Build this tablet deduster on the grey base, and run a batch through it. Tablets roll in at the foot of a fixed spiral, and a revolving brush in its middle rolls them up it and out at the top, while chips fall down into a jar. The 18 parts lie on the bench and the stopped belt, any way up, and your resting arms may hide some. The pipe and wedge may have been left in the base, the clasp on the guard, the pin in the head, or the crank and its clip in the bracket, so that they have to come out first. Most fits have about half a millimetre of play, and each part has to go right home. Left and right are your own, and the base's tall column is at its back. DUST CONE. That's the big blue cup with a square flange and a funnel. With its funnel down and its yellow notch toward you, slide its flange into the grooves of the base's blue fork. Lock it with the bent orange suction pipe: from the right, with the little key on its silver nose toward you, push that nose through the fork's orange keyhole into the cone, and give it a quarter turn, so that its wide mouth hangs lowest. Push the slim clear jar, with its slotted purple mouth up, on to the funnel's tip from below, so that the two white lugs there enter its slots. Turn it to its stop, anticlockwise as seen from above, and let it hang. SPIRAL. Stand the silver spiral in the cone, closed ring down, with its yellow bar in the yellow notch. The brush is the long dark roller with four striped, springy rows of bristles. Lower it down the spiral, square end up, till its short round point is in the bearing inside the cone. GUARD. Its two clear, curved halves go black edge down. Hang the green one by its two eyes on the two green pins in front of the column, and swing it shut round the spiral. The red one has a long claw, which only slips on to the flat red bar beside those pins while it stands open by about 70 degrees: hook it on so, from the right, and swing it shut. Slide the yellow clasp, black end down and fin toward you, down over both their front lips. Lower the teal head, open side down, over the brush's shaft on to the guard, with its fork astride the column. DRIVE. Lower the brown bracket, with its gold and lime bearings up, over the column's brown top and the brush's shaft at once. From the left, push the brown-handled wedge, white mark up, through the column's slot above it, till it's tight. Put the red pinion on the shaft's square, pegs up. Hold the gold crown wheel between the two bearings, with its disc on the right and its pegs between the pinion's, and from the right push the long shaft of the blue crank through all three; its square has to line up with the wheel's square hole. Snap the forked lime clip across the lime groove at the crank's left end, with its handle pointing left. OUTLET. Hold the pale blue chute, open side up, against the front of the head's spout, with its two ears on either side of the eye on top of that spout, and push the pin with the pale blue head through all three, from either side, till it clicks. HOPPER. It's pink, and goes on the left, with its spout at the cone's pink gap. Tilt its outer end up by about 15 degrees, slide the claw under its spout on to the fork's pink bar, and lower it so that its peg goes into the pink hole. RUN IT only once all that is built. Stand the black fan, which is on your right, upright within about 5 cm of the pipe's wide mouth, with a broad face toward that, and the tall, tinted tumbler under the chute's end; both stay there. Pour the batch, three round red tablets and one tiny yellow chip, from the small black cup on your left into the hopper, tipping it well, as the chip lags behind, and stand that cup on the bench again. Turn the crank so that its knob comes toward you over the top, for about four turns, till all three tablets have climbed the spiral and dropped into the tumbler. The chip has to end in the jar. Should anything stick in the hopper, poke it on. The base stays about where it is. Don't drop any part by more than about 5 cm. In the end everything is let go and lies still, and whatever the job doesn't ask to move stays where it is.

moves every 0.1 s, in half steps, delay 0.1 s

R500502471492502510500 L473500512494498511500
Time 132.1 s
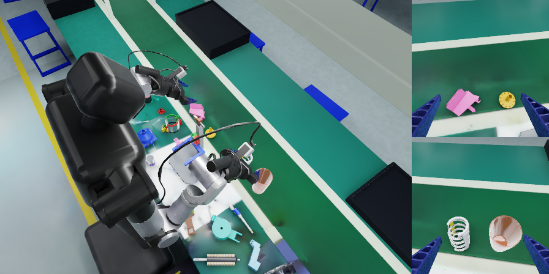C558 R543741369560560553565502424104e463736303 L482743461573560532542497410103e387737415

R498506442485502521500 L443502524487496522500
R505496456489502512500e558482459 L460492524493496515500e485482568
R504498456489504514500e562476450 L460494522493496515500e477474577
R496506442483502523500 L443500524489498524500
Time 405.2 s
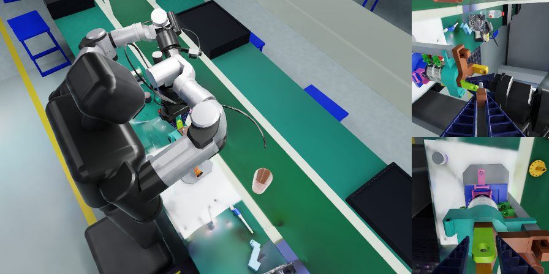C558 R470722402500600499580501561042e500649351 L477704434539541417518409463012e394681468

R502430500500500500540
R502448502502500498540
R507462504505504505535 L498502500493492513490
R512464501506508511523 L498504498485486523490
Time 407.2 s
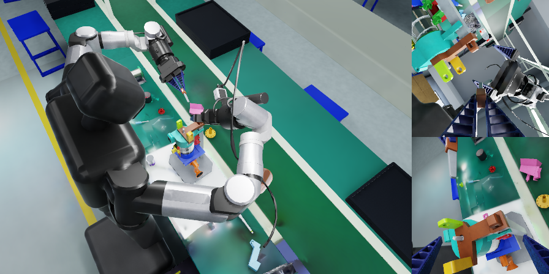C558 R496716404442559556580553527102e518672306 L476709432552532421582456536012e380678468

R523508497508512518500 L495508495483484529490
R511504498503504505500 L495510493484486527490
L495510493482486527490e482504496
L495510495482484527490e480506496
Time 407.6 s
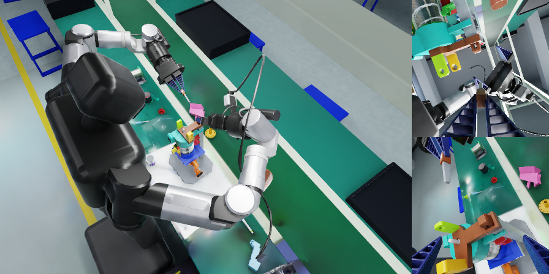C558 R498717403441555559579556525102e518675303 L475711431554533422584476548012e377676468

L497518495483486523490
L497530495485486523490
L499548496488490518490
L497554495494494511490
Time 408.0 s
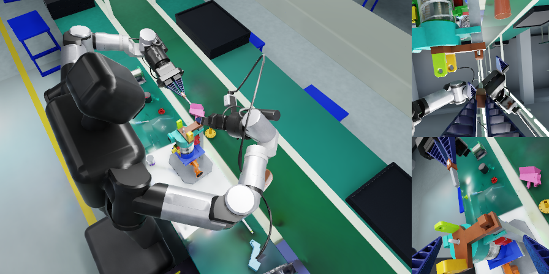C558 R498717403441555559579556525102e518675303 L475716431556533424581494558012e375678467

L498552498494496507490
L500540498497496505490
L500526498
L504516493e503520497
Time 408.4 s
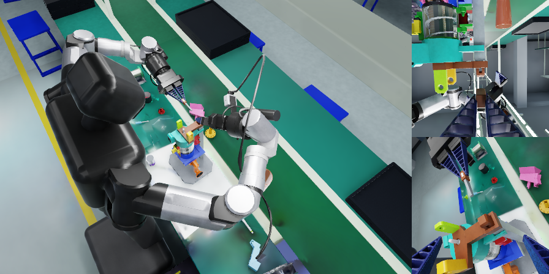C558 R498717403441555559579556525102e518675303 L475724431557534425580498560012e375682467

L507514487498500502490e505522497
L509508486
L509508488
L506508489
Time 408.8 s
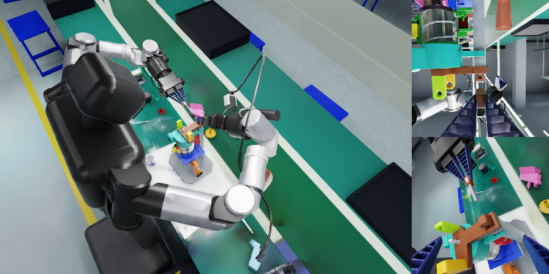C558 R498717403441555559579556525102e518675303 L477727428557533425580499560012e376685466

L505506489
L506506491
L506506489
L504506491
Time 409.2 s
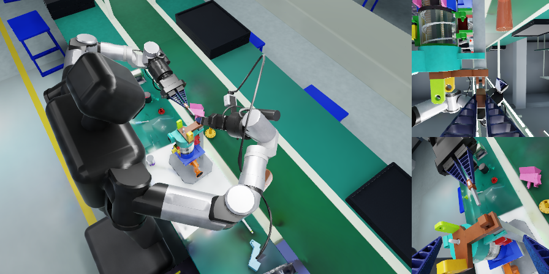C558 R498717403441555559579556525102e518675303 L478728427557533425580499560012e377686466

L501504494
L501502496
hold
hold
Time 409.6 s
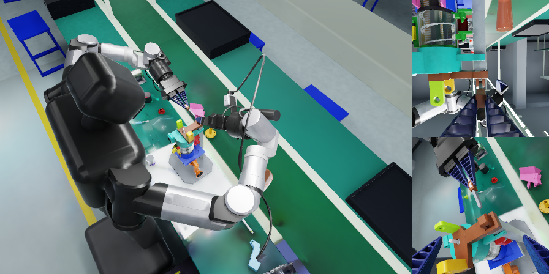C558 R498717403441555559579556525102e518675303 L479728426557534425580500560012e378686467

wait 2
L504500493501500504490
L509500488504500509490
L509498486507500508490
L509498488
L507498487
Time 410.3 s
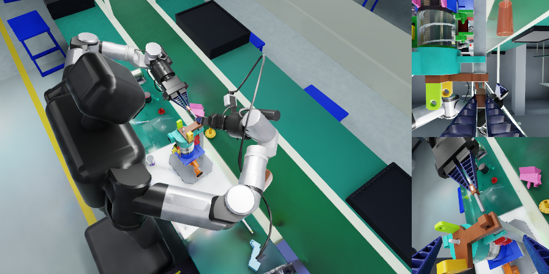C558 R498717403441555559579556525102e518675303 L481728424556538426579502561012e379685467

L506498489
L505498489
L504500493
L504500493
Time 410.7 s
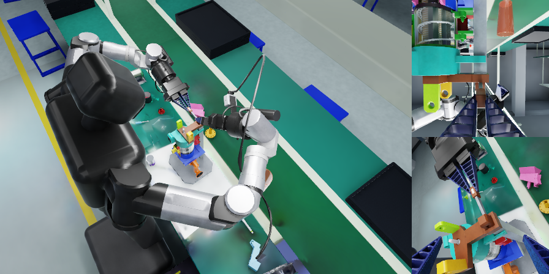C558 R498717403441555559579556525102e518675303 L482728422556538426579502561012e379685467

L504500493
L504500493
L504500493
L504500493
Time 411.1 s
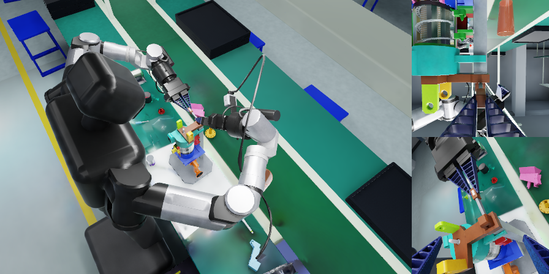C558 R498717403441555559579556525102e518675303 L482728421556538426579502561012e380685467

L508500490
L511502486
L511502486
L509502488
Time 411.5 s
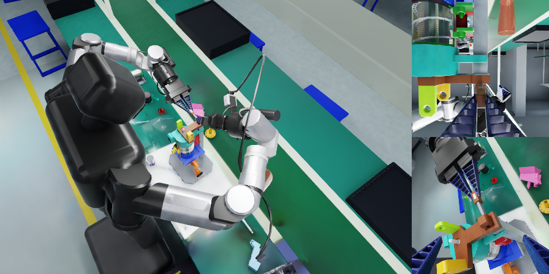C558 R498717403441555559579556525102e518675303 L484728419555538426580502561012e381686467

L506502489
L506502491
L506502491
L506502491
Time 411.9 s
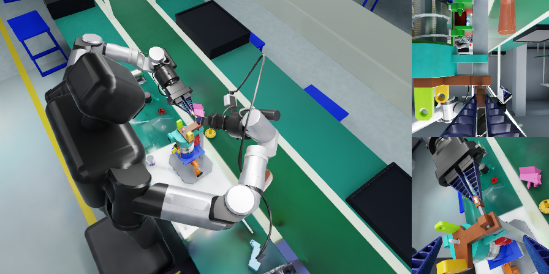C558 R498717403441555559579556525102e518675303 L486728417556538426580502561012e382686467

L506502493
L503502495
L503502495
L503502495
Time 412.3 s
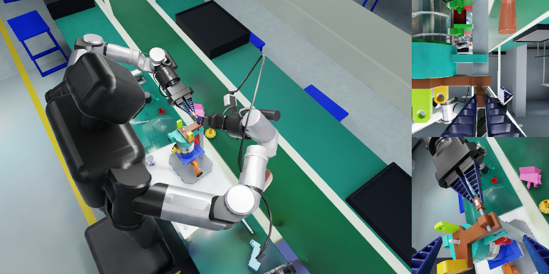C558 R498717403441555559579556525102e518675303 L486728416555538426580502561012e383686467

L506502493
L506502493
L503500495
L503500497
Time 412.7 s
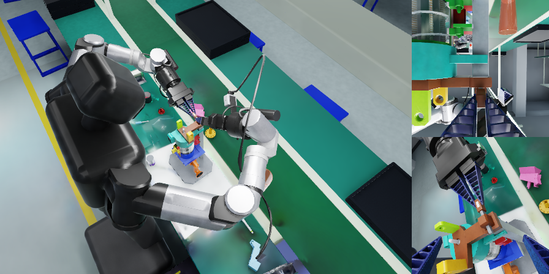C558 R498717403441555559579556525102e518675303 L487728416555538426580502560011e384687467

L503500497
L503500497
L503500497
L503500497
L503500497
L503500497
L503500497
hold
L500500498
L500500500
L500500500500500502514
L500500500500500502512
L500500500500500500509
hold
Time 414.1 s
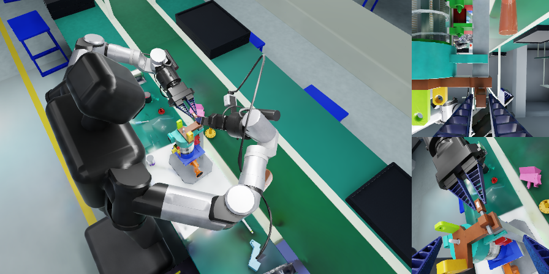C558 R498717403441555559579556525102e518676302 L487728415555539426580502561022e384686467

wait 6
R489494475507490497500 L492494510
R480488451516482493500 L483488523
R478486440518478492500 L476484536
R476486440518476492500 L470480543
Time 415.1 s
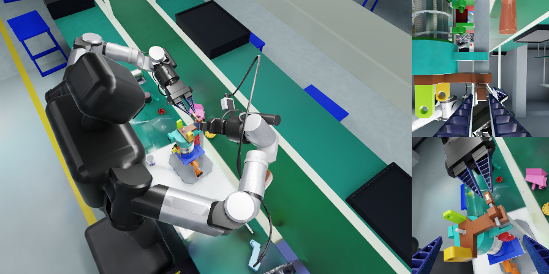C558 R494715395437552557577550539102e517676296 L484726419555538426580502560022e381684467

R476486442520478494500 L469498548503496503537
R476488440520478494500 L468516552505494507537
R485494464509488496500 L471540547506494511524
R496498491 L480554543507492514506
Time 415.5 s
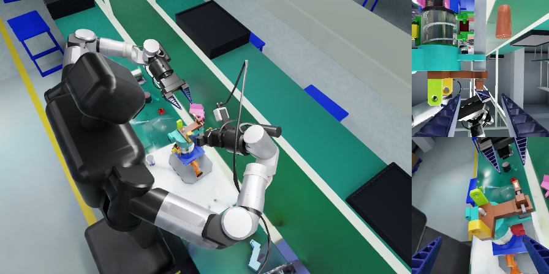C558 R490713385431548554572541555102e515676289 L477730430556544429577504563058e377681467

L479560538507492514500
L479560540505490513500
L479562540507490514500
L481560539507492516500
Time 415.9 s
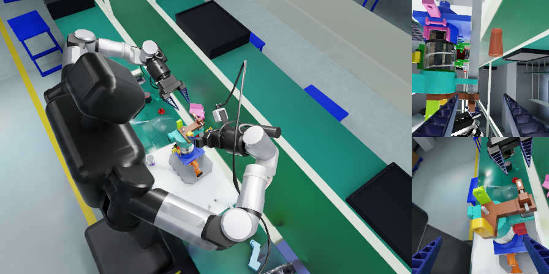C558 R490713385431548554572541555102e515676288 L473742438555553435572508568059e376682467

Re500514502 L481558539507492516500
Re500516502 L481558539507492514500e499518496
L482558537505492513500e499520496
L479556538505490513500
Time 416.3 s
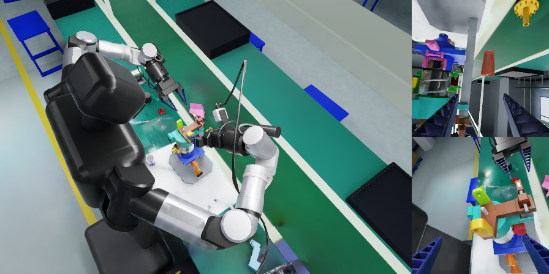C558 R490713385431549554573541555102e515677288 L469754446553561441567512573059e376684467

L477558540507490514500
L477556538507492514500
L471554539509494514500
L466548542511494515500
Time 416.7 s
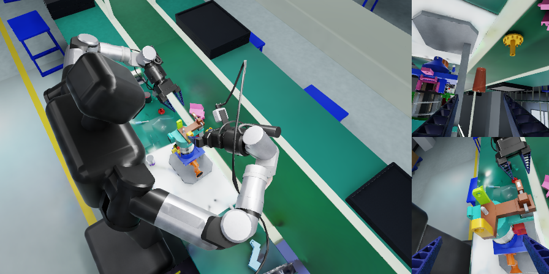C558 R490713385431549554573541555102e515678288 L465764453550568447563513577059e376686466

L466544542511494515500
L464542543511496515500
L460540544513498515500
L458538544513498517500
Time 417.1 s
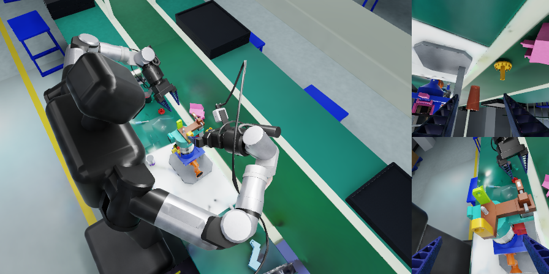C558 R490713385431549554573541555102e515678289 L456774463543579455559513580059e376685467

Re500512502 L456534544515496516500
Re500514502 L453532545515496516500
L452532541513498515500
L452532543515498516500
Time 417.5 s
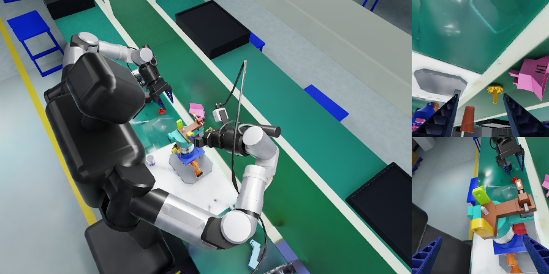C558 R490713385431549554573541555102e515679289 L448780471536586464556511582059e376683467

L451530547519496516500
L456526542517496514500
L457524536518498512500e484496497
L458522534518498510500e482496496
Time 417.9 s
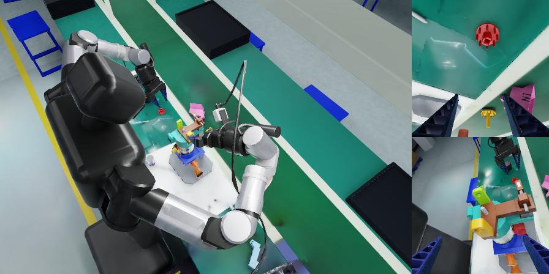C558 R490712385431549554573541555102e515679289 L438786480527594477553506584059e374682467

L465518527515498507500
L475514519511498506500
L489520506505498505500
L498524500
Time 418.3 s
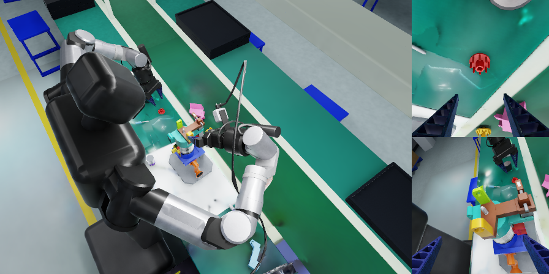C558 R490713385431549554573541555102e515679289 L433790484523596485552501586059e373682466

L502524498
L500518502504500501500
L500516502
L500512498
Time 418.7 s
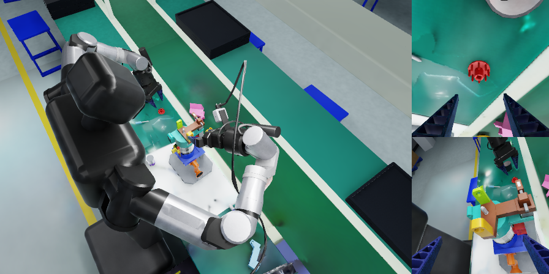C558 R490713385431549554573541555102e515680289 L433793485522597486551500586059e374684466

L500512500
Re500510502 L500512500
Re500512502 L500514500
L498510500
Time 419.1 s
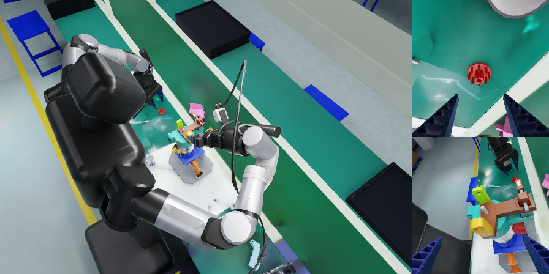C558 R490713385431549554573541555102e514680289 L433796485522596486552500586059e374685466

L498506500
hold
hold
hold
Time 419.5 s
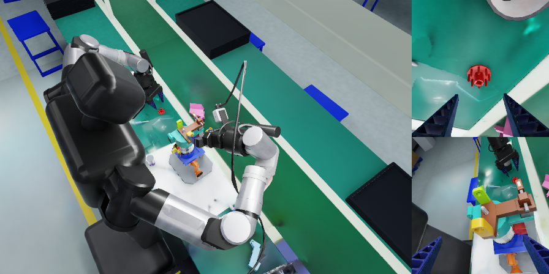C558 R490712385431549554573541555102e514681289 L433796485522597486551500586059e375686466

hold
hold
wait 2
L503516497
L505528495
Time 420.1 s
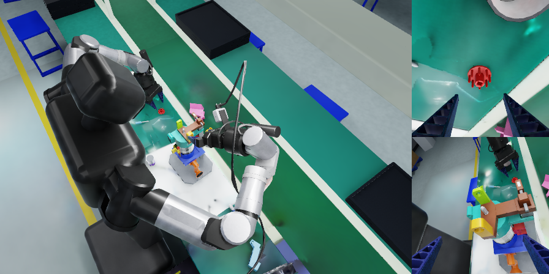C558 R490713385431549554573541555102e514681289 L433797485522597487552500586059e375687466

L505530495
L504524499
L504518499
L504514499
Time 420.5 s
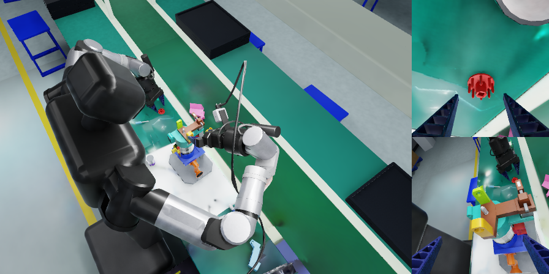C558 R490713385431549554573541555102e514681289 L434803483522597486552500586059e377691465

L504512499
L502510498
L502510500
L502510500
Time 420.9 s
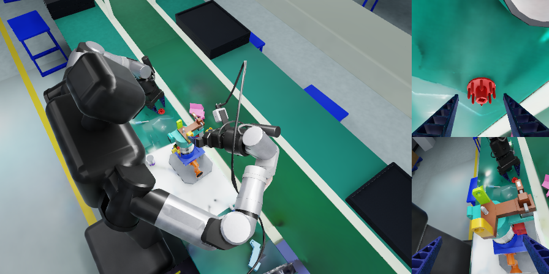C558 R490713385431549554573541555102e514681289 L435805483522597486552500586059e378693464

L502508498
L502504500502500502461
L502500500502500502461
L504498499500500500475
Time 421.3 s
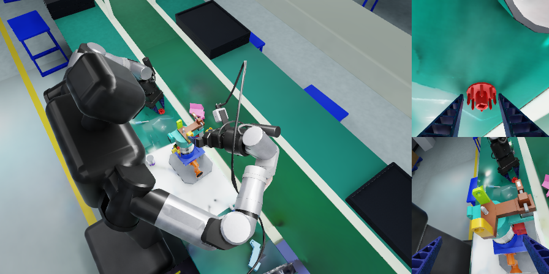C558 R490713385431549554573541555102e514681289 L435807483521597487551500586035e379694464

L502498498498500498486
L502498498498500498486
L500500500500500500486
hold
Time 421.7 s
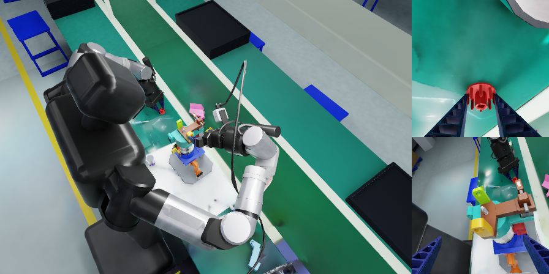C558 R490713385431549554573541555102e514681289 L435806483522597487552500586035e379694464

hold
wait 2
L500476498
L500452500
L509430498500506502490
